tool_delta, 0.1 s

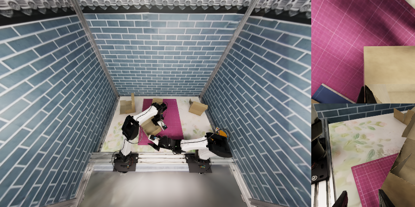R -39 767 228, -86 43 29, 32 -1 95, 41. L 33 768 383, 9 99 -11, -81 1 -58, 2. Camera 884, 1 76 64, 100 -1 0

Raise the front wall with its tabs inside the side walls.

R500500500500500500499 L510465523503486517499
